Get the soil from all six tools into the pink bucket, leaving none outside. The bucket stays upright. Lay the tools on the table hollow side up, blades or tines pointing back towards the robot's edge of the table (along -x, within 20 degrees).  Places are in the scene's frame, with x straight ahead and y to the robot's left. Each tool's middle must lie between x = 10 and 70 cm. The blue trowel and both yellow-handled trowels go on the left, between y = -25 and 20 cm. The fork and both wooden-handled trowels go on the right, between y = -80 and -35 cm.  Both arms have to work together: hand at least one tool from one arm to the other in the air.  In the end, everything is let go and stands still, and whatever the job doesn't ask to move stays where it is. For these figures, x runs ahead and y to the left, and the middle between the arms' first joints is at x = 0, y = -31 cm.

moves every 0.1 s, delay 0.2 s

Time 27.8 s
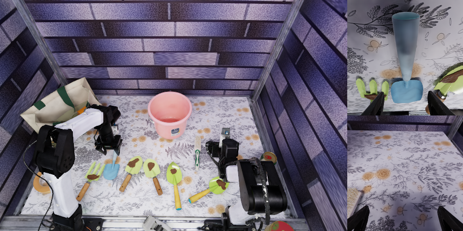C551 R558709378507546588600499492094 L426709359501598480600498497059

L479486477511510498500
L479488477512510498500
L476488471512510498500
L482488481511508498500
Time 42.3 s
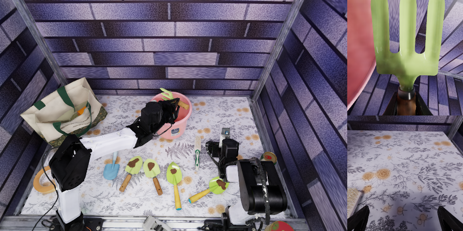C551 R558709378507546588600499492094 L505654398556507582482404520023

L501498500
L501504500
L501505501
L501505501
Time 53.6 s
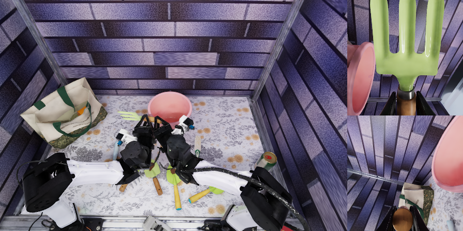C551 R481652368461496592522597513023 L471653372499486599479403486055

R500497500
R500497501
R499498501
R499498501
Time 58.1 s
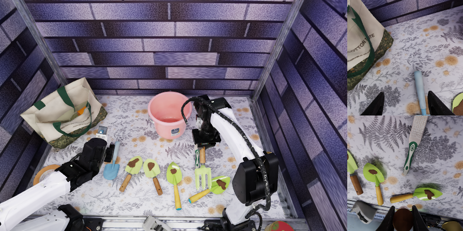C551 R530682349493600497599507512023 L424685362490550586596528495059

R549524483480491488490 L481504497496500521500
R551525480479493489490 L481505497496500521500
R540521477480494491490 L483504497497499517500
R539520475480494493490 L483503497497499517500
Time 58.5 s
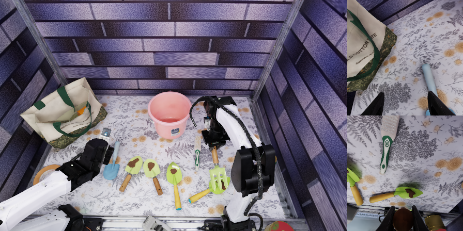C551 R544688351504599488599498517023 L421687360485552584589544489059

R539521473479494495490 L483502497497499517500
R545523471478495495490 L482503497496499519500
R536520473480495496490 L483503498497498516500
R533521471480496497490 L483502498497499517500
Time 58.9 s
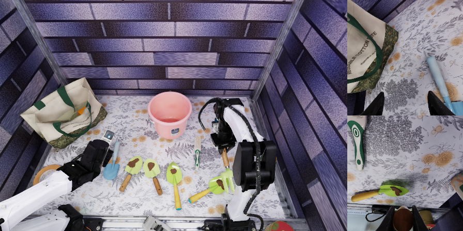C551 R557693349509597477598495519023 L418690359479554582581557483059

R532522470480496499490 L483502497496499518500
R535524467479498499490 L482502497496500519500
R533530467479499500490 L481504496494500522500
R526531468481498500490 L481503496494500522500
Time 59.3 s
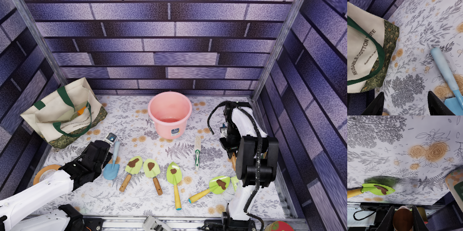C551 R567699346510594468598495518023 L416692359474555579572566478059

R517528470483497501490 L483502497495500521500
R511525473485497501490 L483502496495500520500
R508522475486498501490 L484501496496500519500
R505520475486498501490 L485501496496500518500
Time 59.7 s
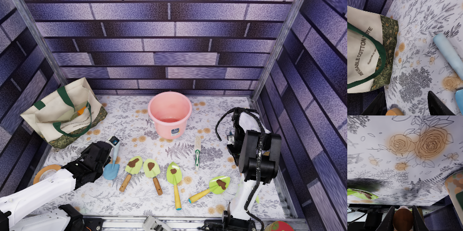C551 R574707342510592462598496517023 L413695358468555577560575471059

R504518474486498502490 L487500497497500516500
R502512475487498502490 L489498498499499512500
R501510475487498502490 L489497498499499511500
R500509474487498501490 L489497498499499511500
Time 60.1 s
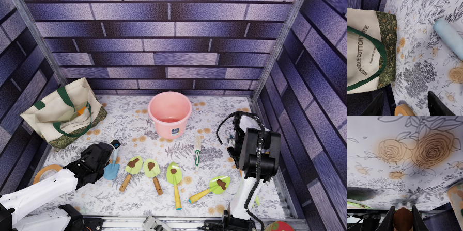C551 R576712342510591461598497517023 L411697357463555575548580465059

R499511473486498501490 L489498498499499512500
R499513474487498502490 L489500497498499513500
R499514476487498502490 L490499497498499513500
R499512479489499502490 L491497499500498510500
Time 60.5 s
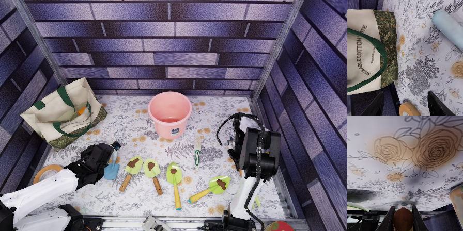C551 R576714340510590458598497518023 L409698356459554574540583461059

R500510481490499502490 L492495499501498507500
R499508482491499502490 L493495499502498505500
R499508482491499502490 L493494499503498504500
R499508483491499502490 L494494500503497504500
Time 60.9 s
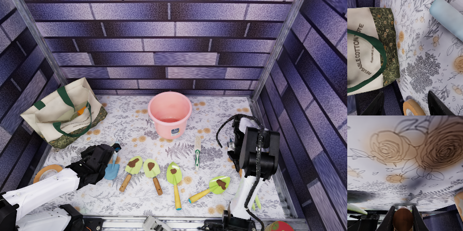C551 R576715339510590457598498518023 L408699356457554573536584459059

R499507483491499501490 L495493501503498503500
R499506485492499501490 L497493502503498501500
R499502489494500501490 L499495502
R500499493496500500490 L500496502
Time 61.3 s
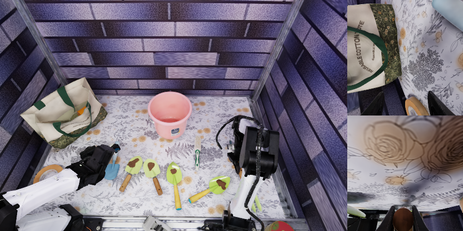C551 R576717336509587452598500519023 L406698355454552572533586460059

R500497495 L501497501
R500497495 L502498501
R500497496 L501499501
R500497496
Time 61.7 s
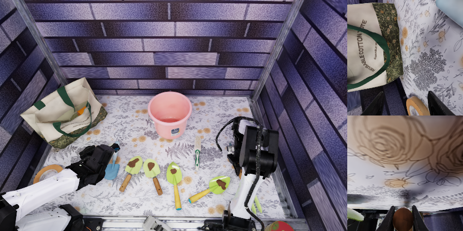C551 R576718336509587451598500519023 L406697355453551573533586461059

R500497496
R500497496
R500497497
R500498499
hold
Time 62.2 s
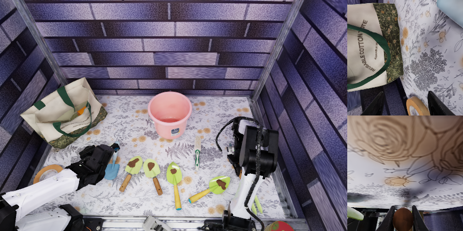C551 R576717335509586450598500519023 L406697355453550573533586462059

hold
hold
hold
hold
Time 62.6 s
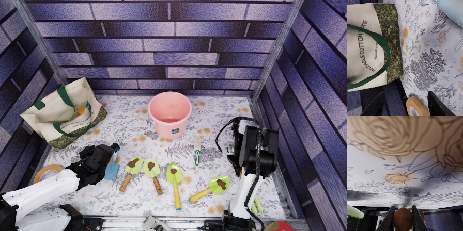C551 R576717335509586449598500519022 L406697355453550573534586462059

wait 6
R500500500501500500525 L505501498497503502500
R500500500501500500525 L508502495495505503500
R500500500501500500521 L514504492492509506500
L517507487488511509500
R498489499499500501500 L523508485485515511500
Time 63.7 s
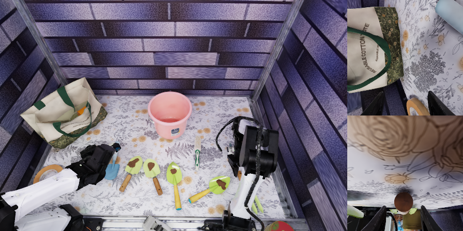C551 R576717335509586449598500519046 L409697355456551574532586460059

R496478497497501501500 L528507483483518512500
R491471501499504499500 L530508482483520513500
R486467505503507497500 L531508480482520514500
R474470505507511495514 L530508479482520515500
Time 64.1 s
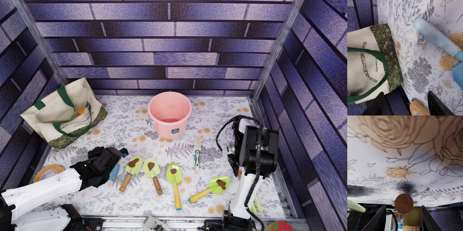C551 R576714335509585448598501519046 L418696353465555576521583449059

R461473504511513493514 L529508479482520516500
R466481502509512495508 L517508483486515513500
R463488496509513496500 L512508484488513513500
R461493489509515496500 L511507484488512512500
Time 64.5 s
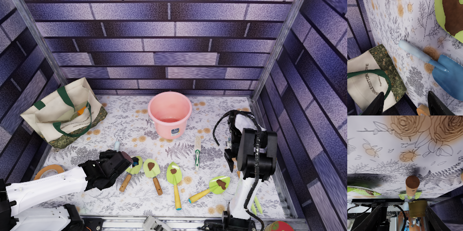C551 R568706337513588454599492512060 L432697347477563574500576436059

R455495485511516495500 L516506484488514513500
R463496492510513497500 L511506487490511511500
R465497490512513498500 L513506485489513512500
R466499485512513498500 L517506483488515513500
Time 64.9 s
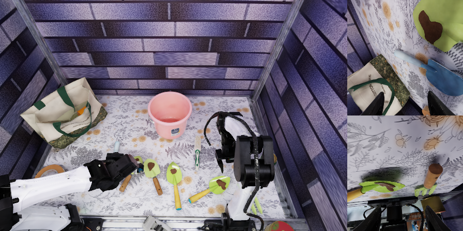C551 R556703333514590458599486503060 L438697344481567572487571431059

R470500484511511499500 L517505484489514512500
R476497487514512500500 L520505482488516513500
R485497490516514500500 L522506479486518515500
R497496491518518500500 L528506475485521516500
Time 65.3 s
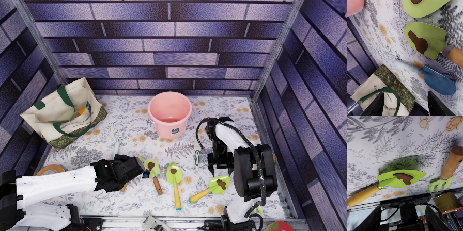C551 R549702328515592463598482495060 L445696341486570570476566429059

R505493496520520500500 L530506473484522516500
R509492501520522500500 L527507472484523517500
R512493503520524499500 L526508471484523518500
R510495502519524498500 L526508471484523519500
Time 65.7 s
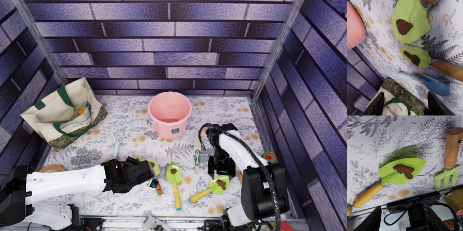C551 R549699323511597478595483475060 L459696334494578563455554429059

R509496501519523498500 L526509470484524519500
R508497501519521498500 L525509470484524519500
R508497501520521498500 L523509469484524519500
R508497501519519497500 L522509469485524519500
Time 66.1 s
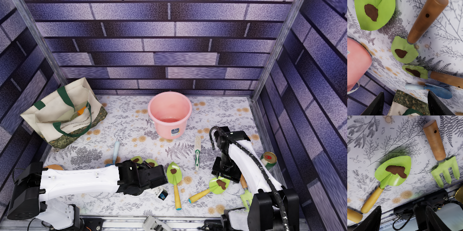C551 R552697321509599489588487455060 L470696328499583555437542435059

R508496502518518498500 L521509468485524519500
R508497504517517498500 L520509468485525520500
R508497504516516498500 L520508468485525520500
R508498505515514498500 L520508469485525519500
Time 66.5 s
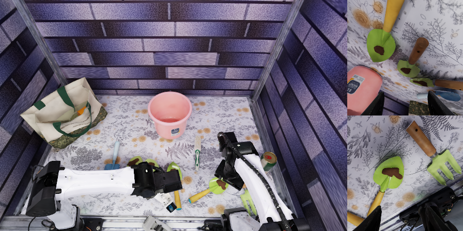C551 R554696319511599504578494437060 L484695319502590544419527448059

R507498506513512498500 L519509470486524518500
R505499508511509499500 L509510476488520517500
R504499509509507499500 L505511478490518515500
R504500509508506499500 L502512480491516515500
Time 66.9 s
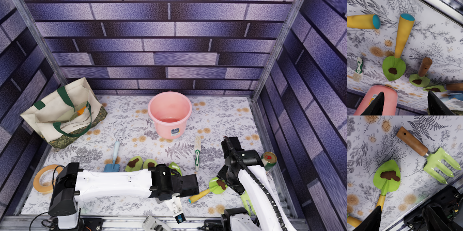C551 R556695317513598511570499429060 L497695312503594535408516465059

R504500509508505499500 L503512482492514513500
R503500509508504499500 L502513483493513512500
R502500510508503499500 L494512487494510512500
R502500510507503499500 L491513489495508511500
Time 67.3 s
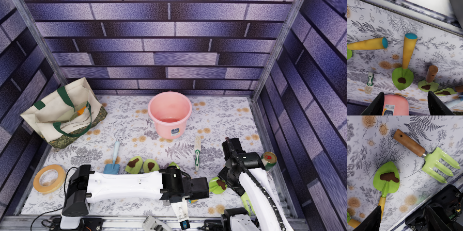C551 R556695317514598513568500426060 L503696308503596529404511475059

R502500510507502499500 L490514491496507511500
R502500509506502500500 L491517491496507511500
R501499508506502500500 L492518491496507510500
R501499506504502500500 L492517491496507510500
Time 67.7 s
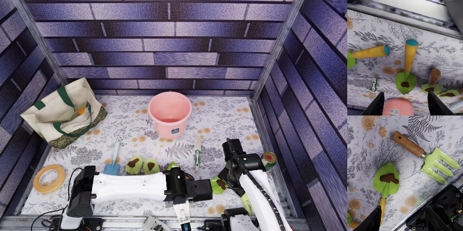C551 R557695317515598516566502425060 L504697307502596527402508479059

R501499505503501500500 L493516491496507509500
R501500504 L494515491496506508500
R501500503 L493513493496505508500
L492510494497504507500
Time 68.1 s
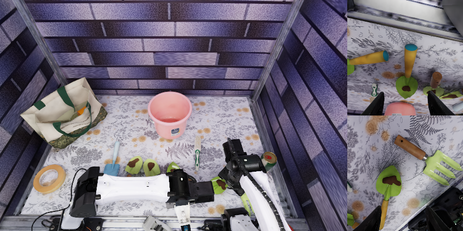C551 R557695318515597518565504424060 L504700306500597526402505483059

L492509494497504507500
L490509495497503507500
L490509495498503507500
L490508495498503507500
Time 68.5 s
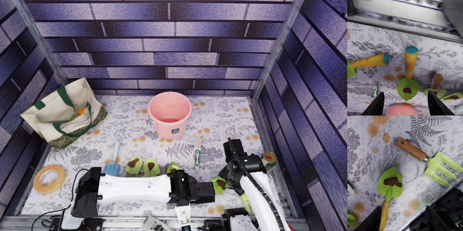C551 R557695319515597519565505424060 L505700305500597525401505484059

L491506496499502506500
L493504498499501504500
L495502499
L497501500
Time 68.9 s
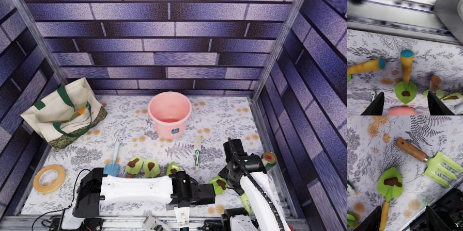C551 R557695319515597519565505424060 L503702304497597524401500486059

L498501501
hold
hold
hold
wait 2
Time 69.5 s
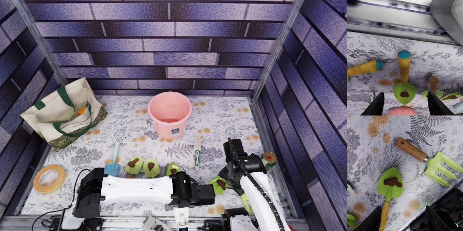C551 R557695319515597519565505424060 L503702304495597523401499486059

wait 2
L505506501500500498493
L509513501500499497493
L510522502500499497500
L512529502500499496500
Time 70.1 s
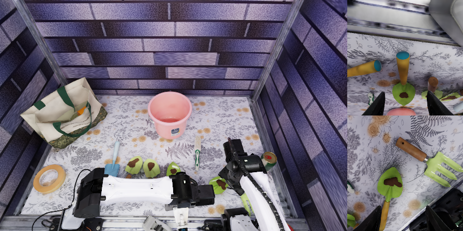C551 R557695319515597519565505424060 L502703304495597523401498486055

L508534503500499498500
L506532502
L506526502
L506520503500499498500
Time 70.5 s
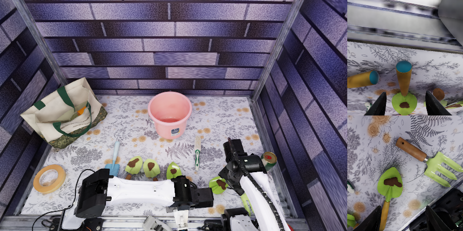C551 R557695319515597519565505424060 L502713304494597523401498486053

L507516503
L506514503
L503514503
L502513503
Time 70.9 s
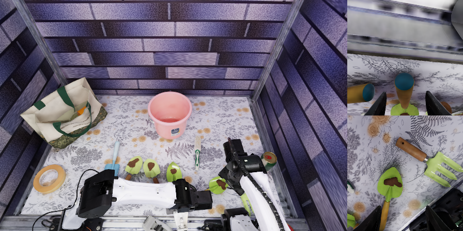C551 R557695319515597519565505424060 L503717304495597523401498486053

L502513503500499500500
L503511504
L503509503500499500495
L503506503500499499495
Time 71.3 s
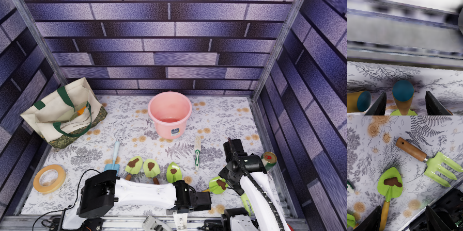C551 R557695319515597519565505424060 L502720304495597523401498486053

L502505503
L502504503
L502503503
L502502503
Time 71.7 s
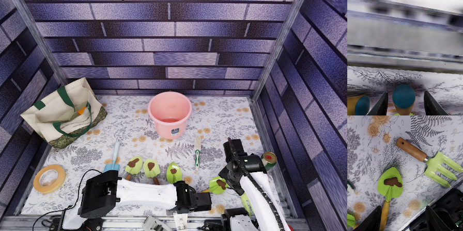C551 R557695319515597519565505424060 L502721304495597523401498486049

L502501502500500500488
L501500501500500500488
L501500500500500500460
L501498500500500500463
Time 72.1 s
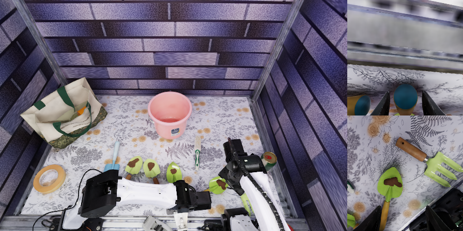C551 R557695319515597519565505424060 L503722305495597523401498485038

L501498500500500500477
L501498500500500500477
L501498500500500500477
L501498500
L501498500
L501498500
L501498500
L500498500
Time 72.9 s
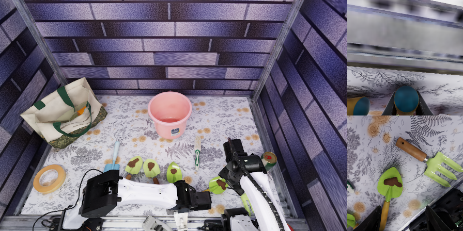C551 R557695319515597519565505424060 L503722305495597523401498485024

hold
hold
hold
hold
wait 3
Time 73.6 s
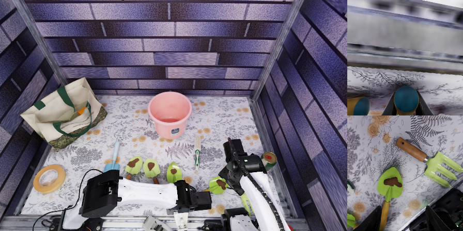C551 R557695319515597519565505424060 L503721305495597523401498485024

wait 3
L498492500500500501490
L495485500500500502490
L492473500500501503490
L489464501500501504490
L485452504500503503490
L482441508501504501490
